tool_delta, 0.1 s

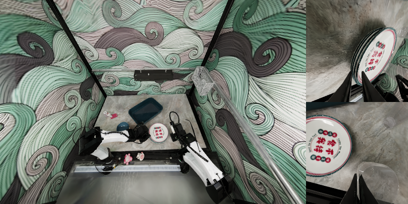R 177 791 308, -9 86 49, 93 -10 35, 7. L -47 842 304, 50 82 27, 72 -57 40, 24. Camera 894, -1 76 65, 100 1 0

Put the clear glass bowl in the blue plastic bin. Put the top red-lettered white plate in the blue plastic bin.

R500500500500500500493 L497501500500498502501
